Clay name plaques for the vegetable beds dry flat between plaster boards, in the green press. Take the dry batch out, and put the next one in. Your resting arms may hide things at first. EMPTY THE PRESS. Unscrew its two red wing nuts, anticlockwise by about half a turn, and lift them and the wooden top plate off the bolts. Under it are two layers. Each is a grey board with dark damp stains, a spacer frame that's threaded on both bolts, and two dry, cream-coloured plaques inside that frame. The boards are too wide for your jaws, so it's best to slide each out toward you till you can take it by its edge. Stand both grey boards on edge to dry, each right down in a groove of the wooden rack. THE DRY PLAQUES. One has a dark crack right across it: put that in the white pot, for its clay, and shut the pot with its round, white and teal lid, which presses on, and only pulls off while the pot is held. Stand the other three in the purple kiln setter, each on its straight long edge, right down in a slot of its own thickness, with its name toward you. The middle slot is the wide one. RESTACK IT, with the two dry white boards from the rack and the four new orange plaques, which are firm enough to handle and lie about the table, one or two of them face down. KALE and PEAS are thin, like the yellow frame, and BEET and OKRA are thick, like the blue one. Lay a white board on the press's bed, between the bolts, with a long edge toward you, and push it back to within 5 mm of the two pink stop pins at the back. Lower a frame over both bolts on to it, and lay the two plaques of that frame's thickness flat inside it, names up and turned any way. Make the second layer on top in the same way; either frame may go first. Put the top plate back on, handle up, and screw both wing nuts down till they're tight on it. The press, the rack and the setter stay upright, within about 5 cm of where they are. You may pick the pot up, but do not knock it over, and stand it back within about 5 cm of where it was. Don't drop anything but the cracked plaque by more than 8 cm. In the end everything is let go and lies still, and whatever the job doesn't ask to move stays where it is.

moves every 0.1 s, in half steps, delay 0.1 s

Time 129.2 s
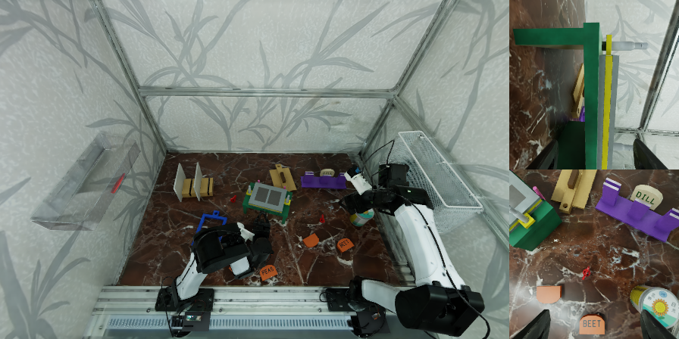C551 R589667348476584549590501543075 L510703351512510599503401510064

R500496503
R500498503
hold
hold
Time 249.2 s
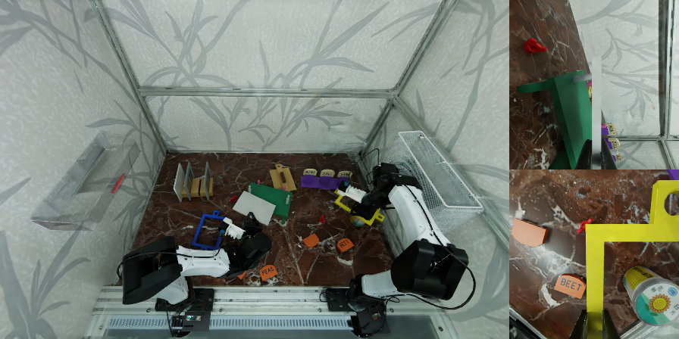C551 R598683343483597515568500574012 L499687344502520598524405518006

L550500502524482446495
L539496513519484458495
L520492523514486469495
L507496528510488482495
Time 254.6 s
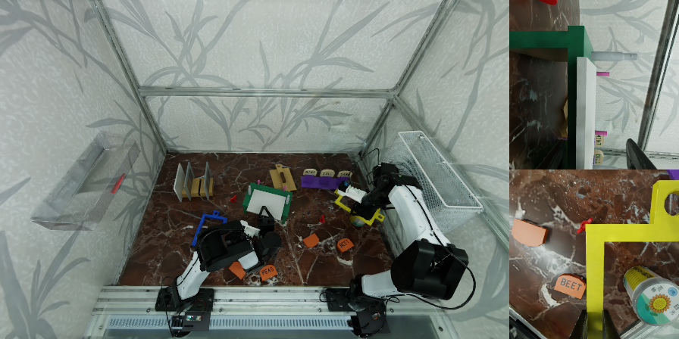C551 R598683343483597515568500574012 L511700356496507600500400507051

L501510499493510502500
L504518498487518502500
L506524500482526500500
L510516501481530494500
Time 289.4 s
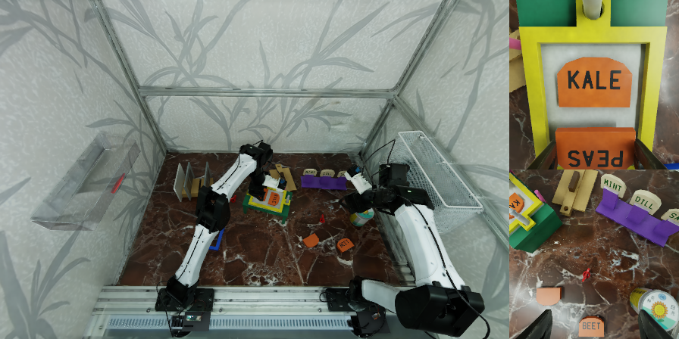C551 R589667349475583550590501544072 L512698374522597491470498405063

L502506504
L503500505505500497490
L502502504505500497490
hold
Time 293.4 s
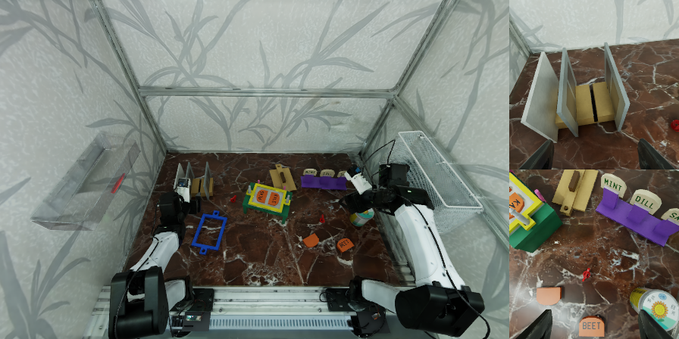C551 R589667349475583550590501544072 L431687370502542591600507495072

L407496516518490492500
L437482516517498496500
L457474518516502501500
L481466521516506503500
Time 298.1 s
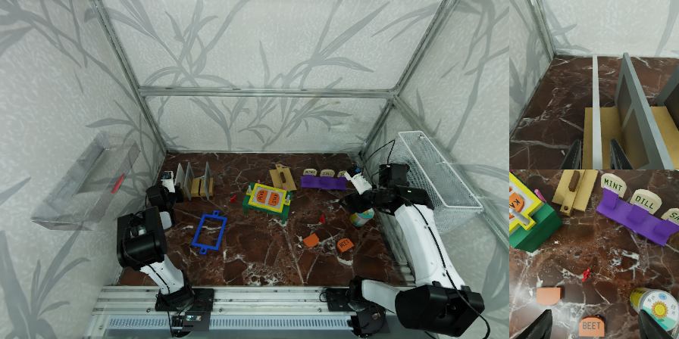C551 R589667349475583550590501544072 L412696389495536593600502504024

L499490507
L500492506
L500496503
hold
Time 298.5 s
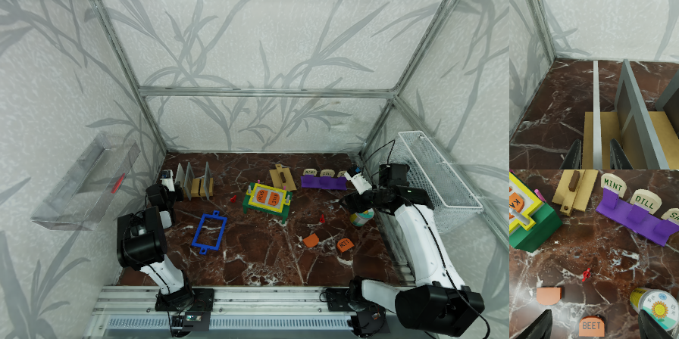C551 R589667349475583550590501544072 L411695390495535594600501505024

hold
hold
L500502500499500501476
L500500500499500501476
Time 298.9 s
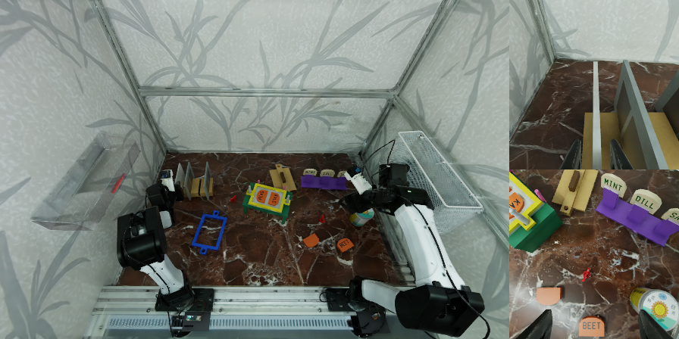C551 R589667349475583550590501544072 L412695390495535594600500505017

L500500500499500501491
L500500500499500501495
L500500500500500500495
L501500499500500500495
L501508496496500499495
L503514494493500499495
L502510491489500498495
L504504490486500495495
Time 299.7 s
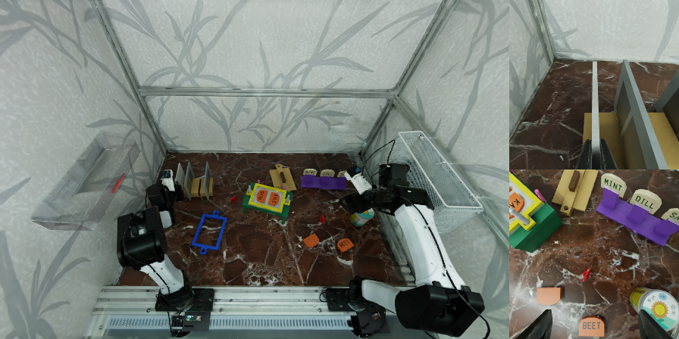C551 R589667349475583550590501544072 L412695390495535594600500505006

L500472492492500500495
L497440492499498507495
L498418490510496522495
L498398493519494539495
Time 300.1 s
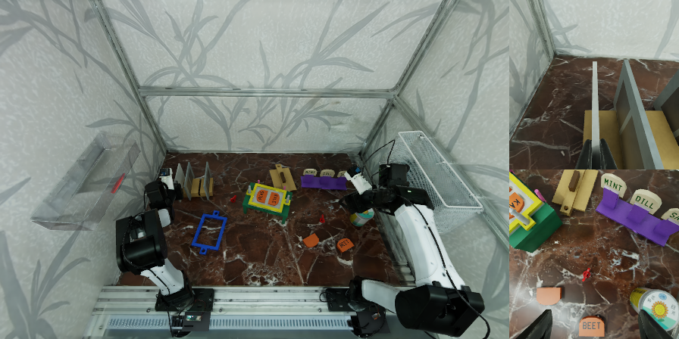C551 R589667349475583550590501544072 L412693389495539592600500505006

L515380486527496557495
L528372477532496572495
L559378461533508580495
L578390452533518583495
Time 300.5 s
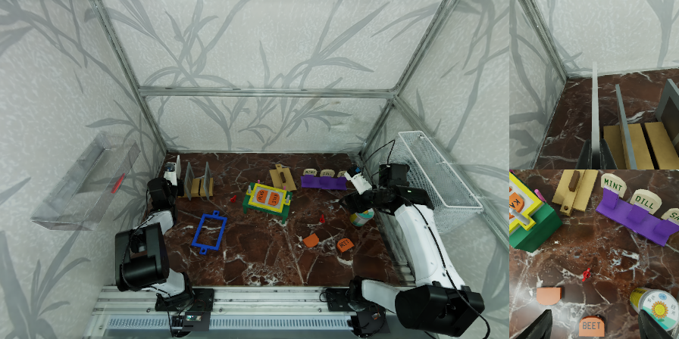C551 R589667349475583550590501544072 L416678388488528595597524505006

L598412435529538582495
L612426423526552582495
L624436407527568578495
L639444399527582575495
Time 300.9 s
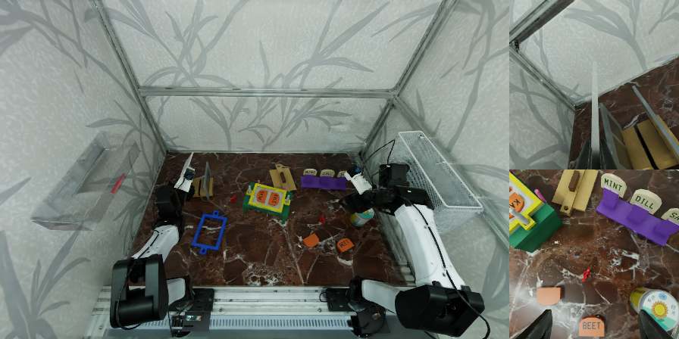C551 R589667349475583550590501544072 L432666378500514599581558492006

L643450394529590572495
L649456394532596569495
L649472397540596566495
L650486398547598564495
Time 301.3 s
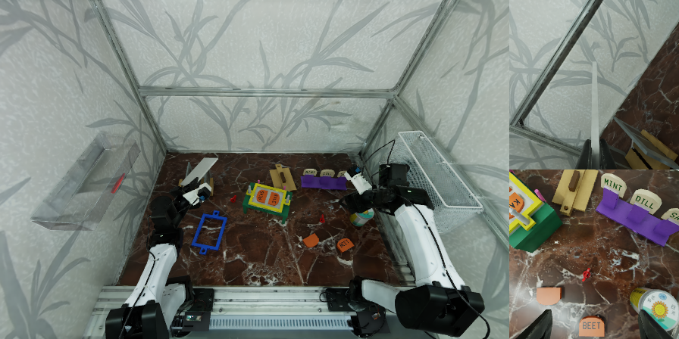C551 R589667349475583550590501544072 L452655364537504593550583477006

L648508404558598558495
L644516409568596553495
L633554423565594542495
L624584434557592535495
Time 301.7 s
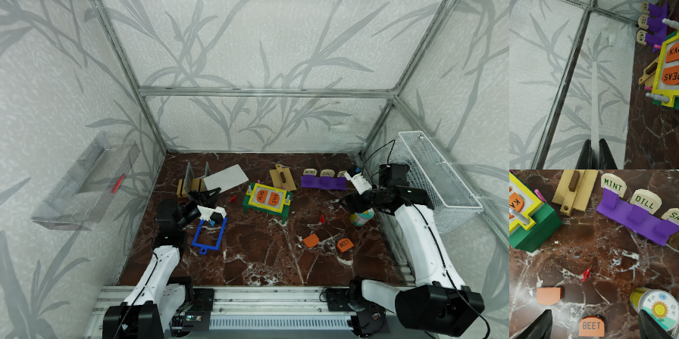C551 R589667349475583550590501544072 L474658353575501566515597480006

L607606443544584529495
L595612448537578522495
L578584455535566515495
L566560465535556509495
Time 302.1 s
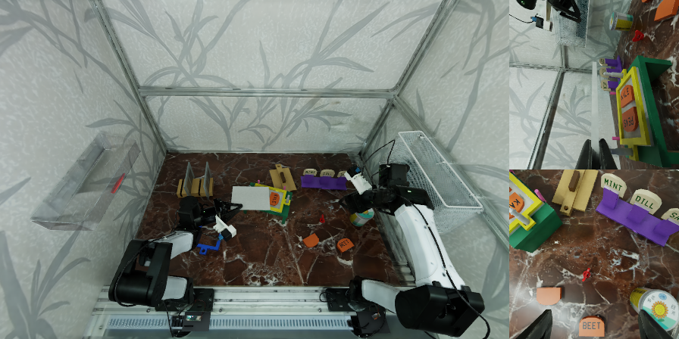C551 R589667349475583550590501544072 L492679346595509529495599486006

L549528485534540504495
L537520498527530500495
L522522506516520501495
L513524506508514500495
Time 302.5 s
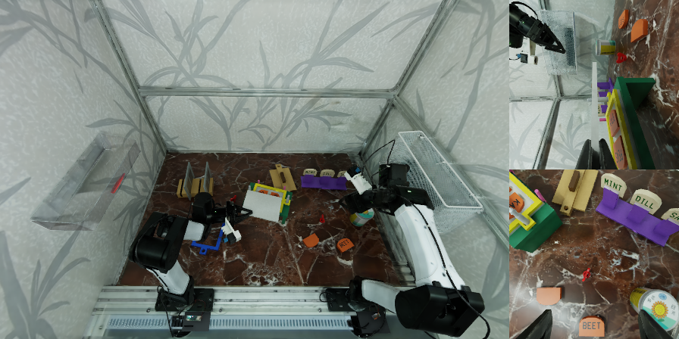C551 R589667349475583550590501544072 L500687346599510512490599498006

L506512500504510498495
L502504491503508497495
L501496487503508497495
L502494486503508497495
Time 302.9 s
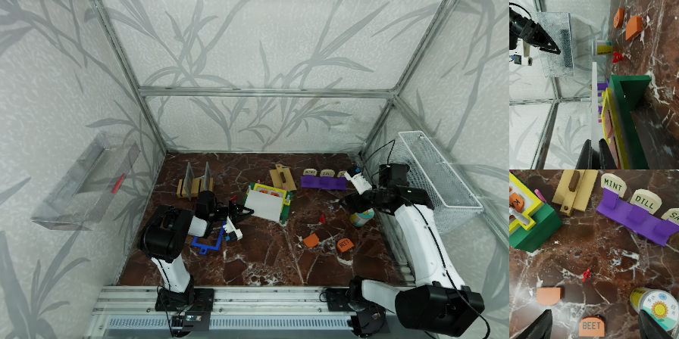C551 R589667349475583550590501544072 L501690348599511510489599499006

L501496484501508499495
L499498486501508499495
L501498487
L500498492
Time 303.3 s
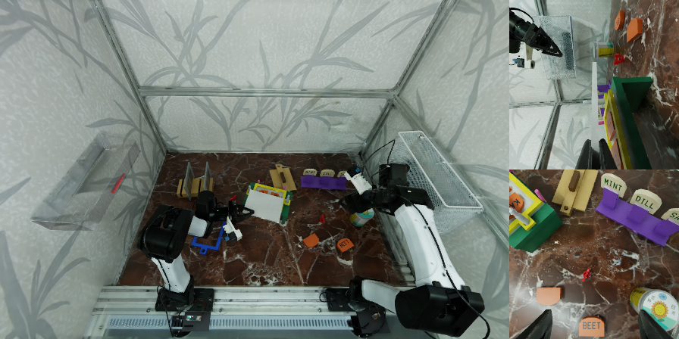C551 R589667349475583550590501544072 L501690347599510508490600501006

L500500494
hold
hold
hold
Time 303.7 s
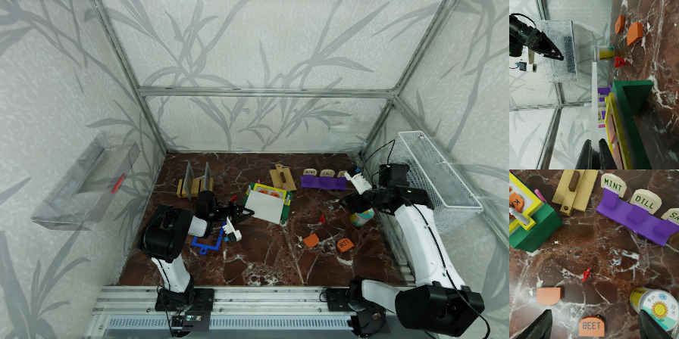C551 R589667349475583550590501544072 L501689346599509506491600501006

hold
L505506515
L510512531
L514516545
L514518547
L512514540
L510510533
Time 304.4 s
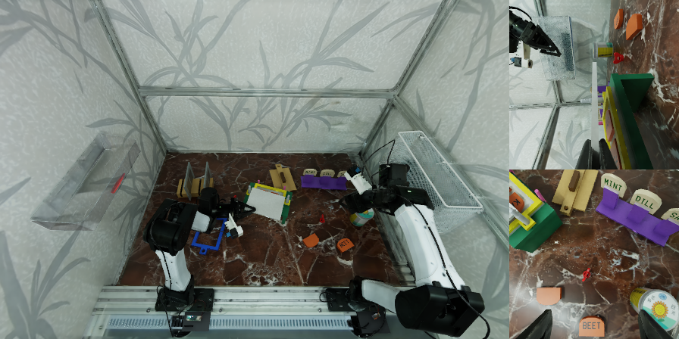C551 R589667349475583550590501544072 L503691352599509506491600501006

L509510529
L505510521
L504514514
L502518510
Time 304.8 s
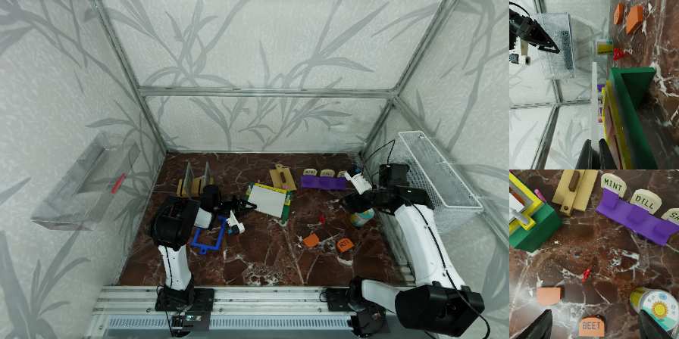C551 R589667349475583550590501544072 L504692355599509505491600501006

L502522510
L502524510
L502516510
L502510510
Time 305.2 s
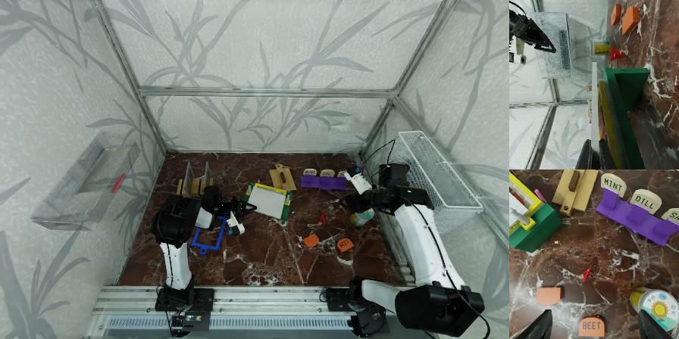C551 R589667349475583550590501544072 L504695355599510505490600500006

L503504508
L502504507
L502506507
L500506508
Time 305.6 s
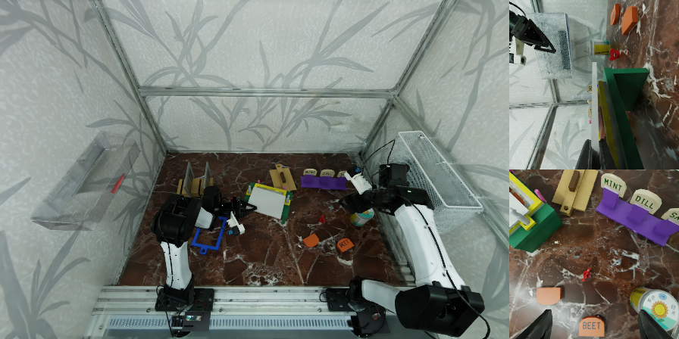C551 R589667349475583550590501544072 L504695355599509505490600501006

L500506508
L502502507
L500502506
L499500504
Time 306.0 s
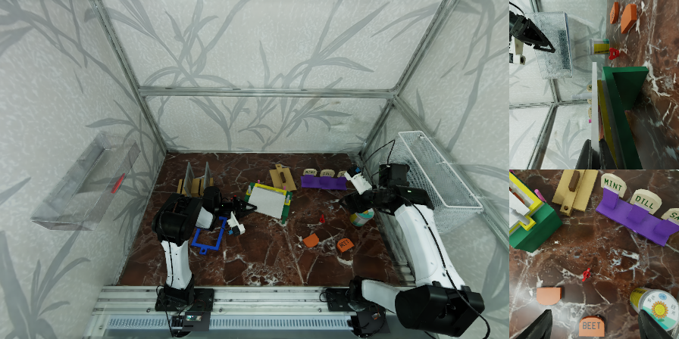C551 R589667349475583550590501544072 L504696355599509506491600501006

L500500503
hold
hold
hold
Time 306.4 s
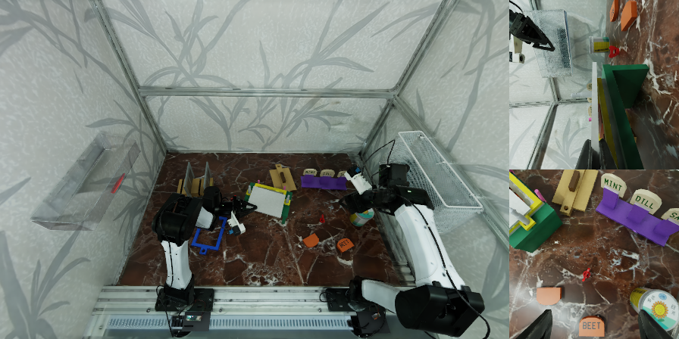C551 R589667349475583550590501544072 L504696356599510507490600502006

hold
L499502499497502500540
L499502499497502500540
L499502499497502500540
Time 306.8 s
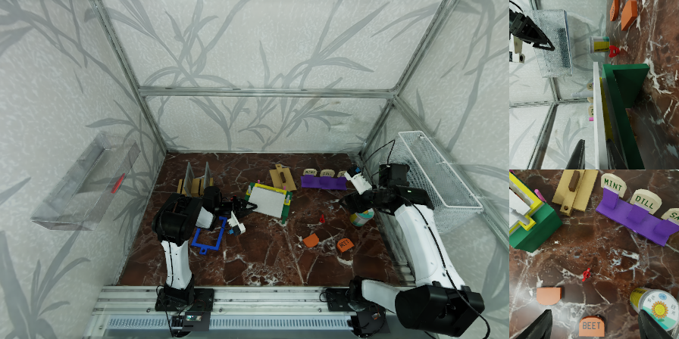C551 R589667349475583550590501544072 L504695356599509507490600502031

L500504494497502500531
L500506494497502500524
L500506494497502500510
L498506496
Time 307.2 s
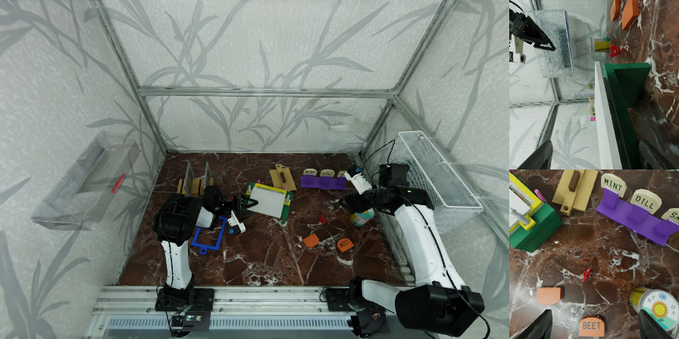C551 R589667349475583550590501544072 L505695356599509506491600502074

L498504496
L500504497
hold
hold
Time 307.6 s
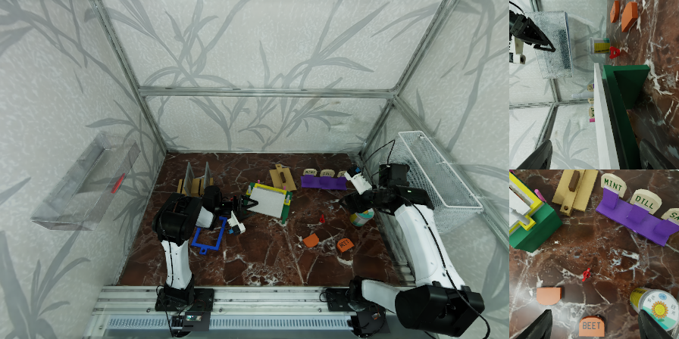C551 R589667349475583550590501544072 L505696356599509506491600502075

L503506500497484503500
L508508500496468504500
L513508501495456506500
L515494511500448506500
L511478526506442505500
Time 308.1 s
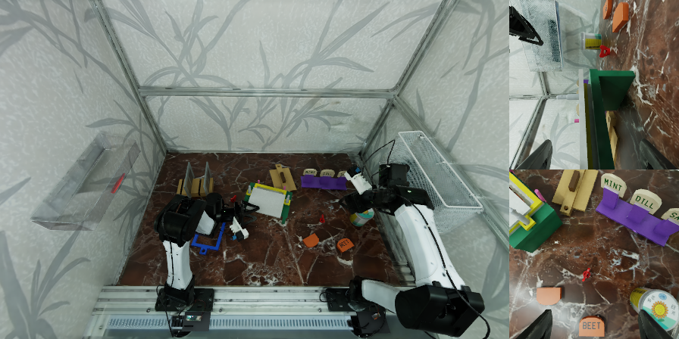C551 R589667349475583550590501544072 L506701352598515515486599493075

L509474532509438505500
L506476532507436504500
L503480532507436504500
L499480534506434503500
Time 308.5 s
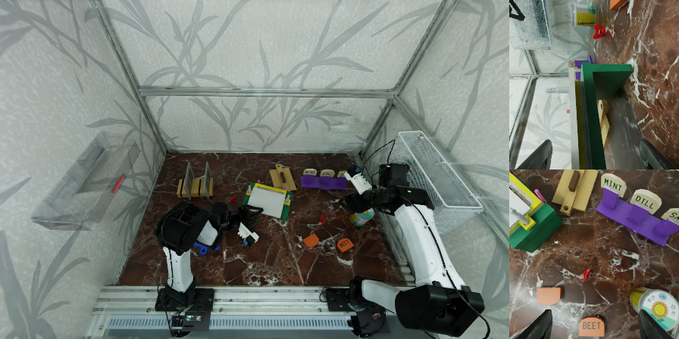C551 R589667349475583550590501544072 L510703351591521536482598488075

L496476537507434501500
L495472536507432501500
L493472534507432501500
L490472532507432501500
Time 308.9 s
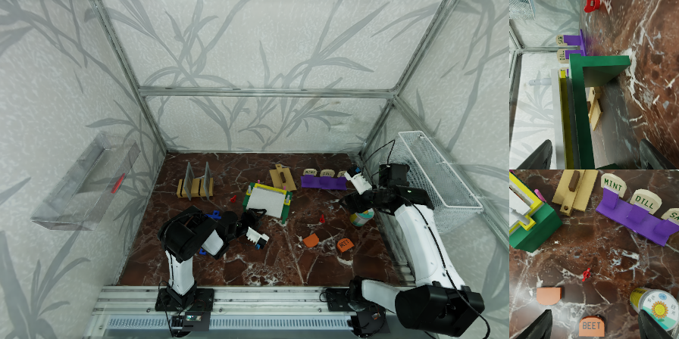C551 R589667349475583550590501544072 L513705352578527557479596482075

L486478531504430501500
L483482531501430501500
L485476532503430500500
L483480533504444498500
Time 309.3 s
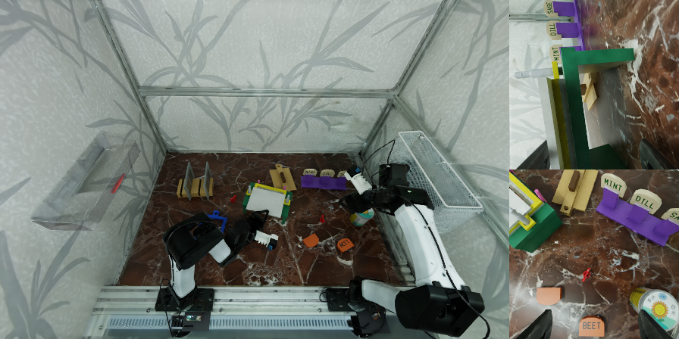C551 R589667349475583550590501544072 L515707352559531574479595477075

L479484535505460497500
L479490535505474494500
L486496533505482494500
L490496529505486494500
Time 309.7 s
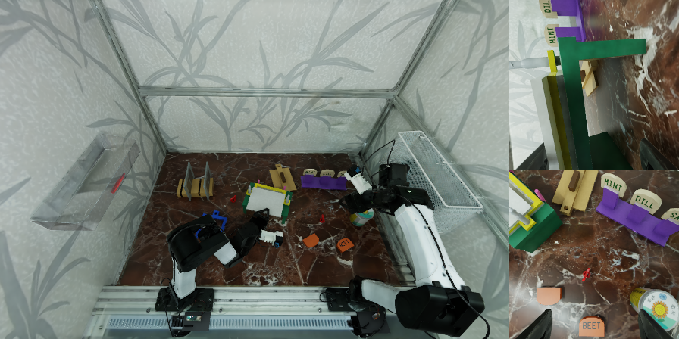C551 R589667349475583550590501544072 L515707354548531582482595475075

L488502522504488496500
L487508518503488497500
L487514515501490499500
L485516514500490500500
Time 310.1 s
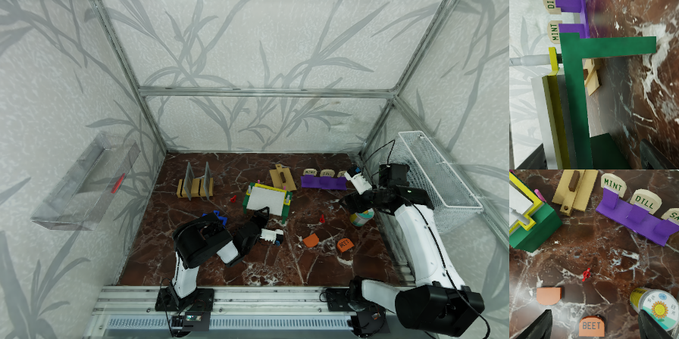C551 R589667349475583550590501544072 L515707356548528583485596476075

L485516511499490501500
L484516509497490503500
L484516509497490503500
L484516509496490504500
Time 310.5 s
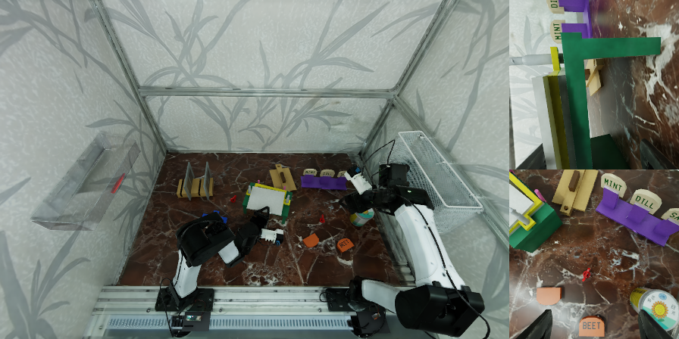C551 R589667349475583550590501544072 L516707356548526584486596478075

L484516509496490504500
L485516508496492504500
L486516506496492504500
L485514505496494504500
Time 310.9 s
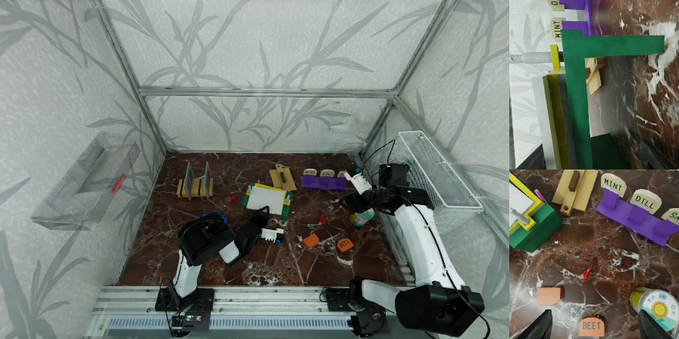C551 R589667349475583550590501544072 L515707357547526585487597478075

L491514519496494504500
L495514533496496504500
L501514544496496504500
L506514538496500504500
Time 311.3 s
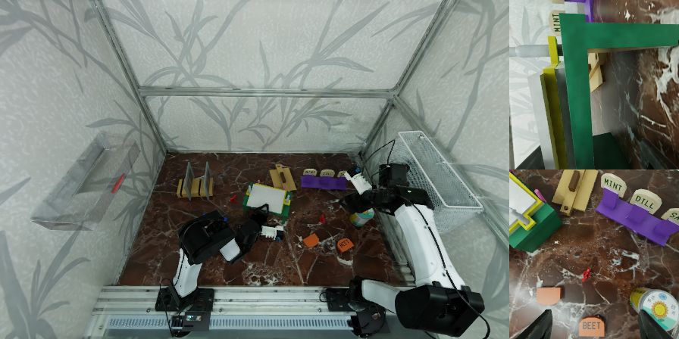C551 R589667349475583550590501544072 L515707360544526586488597477076

L512514529496504504500
L512514519496506504500
L514514515496508504500
L515512511496508504500
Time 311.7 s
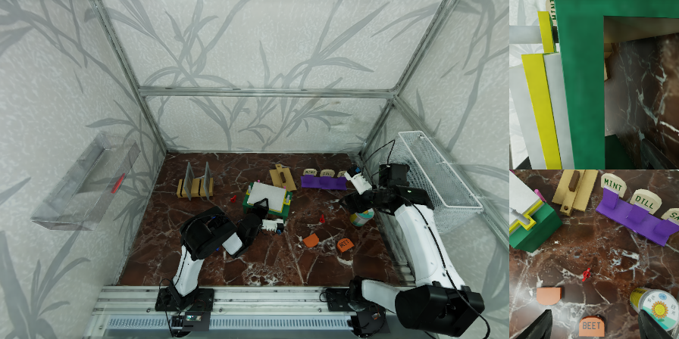C551 R589667349475583550590501544072 L515707367541526588489597477076

L516512509496508504500
L516512509496510504500
L516512509496510504500
L517512505496510504500
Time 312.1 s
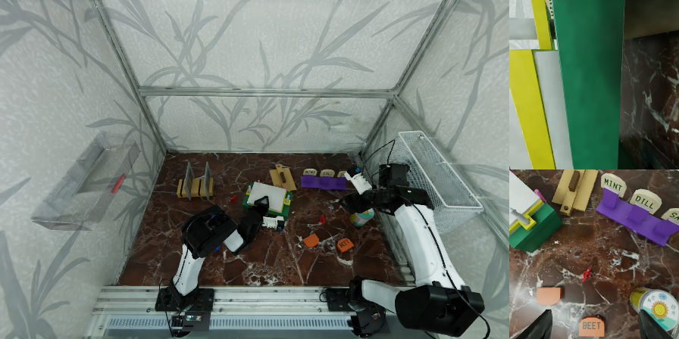C551 R589667349475583550590501544072 L515707370540526588489597477076

L517514499496510504500
L514512494496510504500
L514512491496510504500
L514512491496510504500
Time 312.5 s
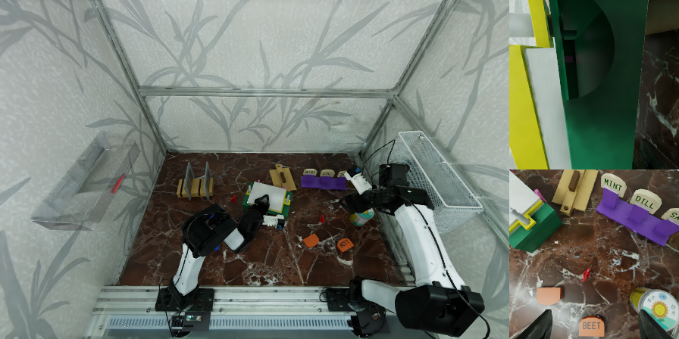C551 R589667349475583550590501544072 L516707371540526588489597477076

L514512491496510504500
L512512492497510506500
L514512491496510504500
L514512491496510504500
L514484494496510504500
L514454494496510504500
L514454494499510504500
L514460494501510501500
L518460498507508495500
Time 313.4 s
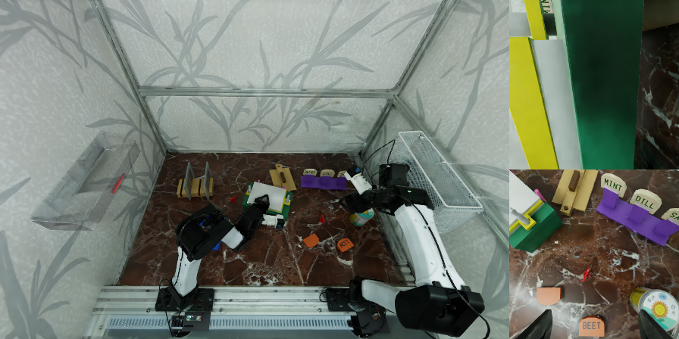C551 R589667349475583550590501544072 L515707371539532586484595472076

L518460498508508494500
L518458498508508494500
L518460498508508494500
L518460498509508492500
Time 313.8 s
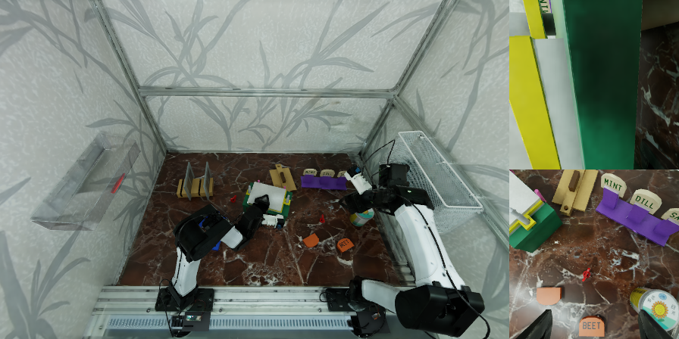C551 R589667349475583550590501544072 L515707370539533586483594471076

L518460500509506492500
L514462502511504491500
L510464504509502492500
L506472505508500491500
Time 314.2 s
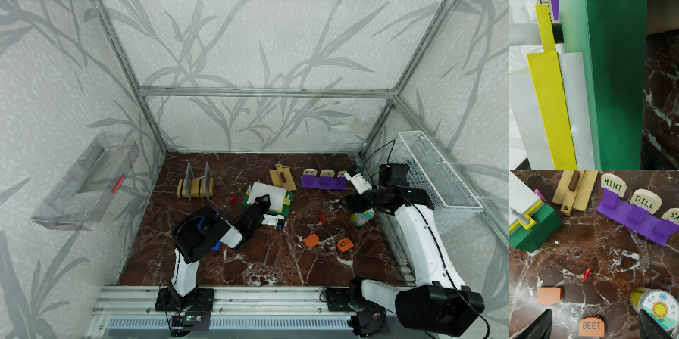C551 R589667349475583550590501544072 L516705370542533585482594472076

L506480505507500493500
L503486505505498494500
L502492504
hold
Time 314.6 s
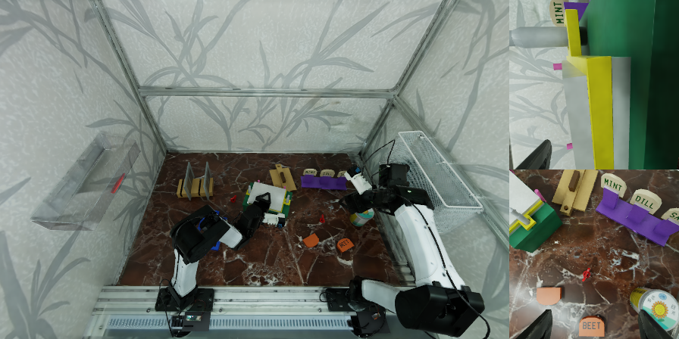C551 R589667349475583550590501544072 L517702371543529585485596475076

L497504500
L497506500
L497506500
L499506499
L499506499
L499506499
L499506499
L499506499
L499506499
L500506500
L491508484
L480510469497496500500
L468510437
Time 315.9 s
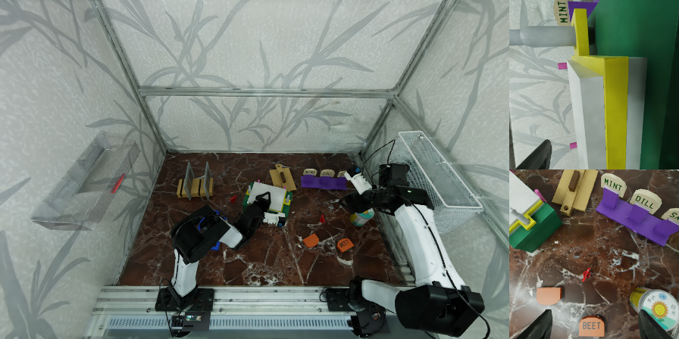C551 R589667349475583550590501544072 L516702370543528586486596476076

L464500414
L462498407497496500500
L463506410492494500500
L452528422476484503500
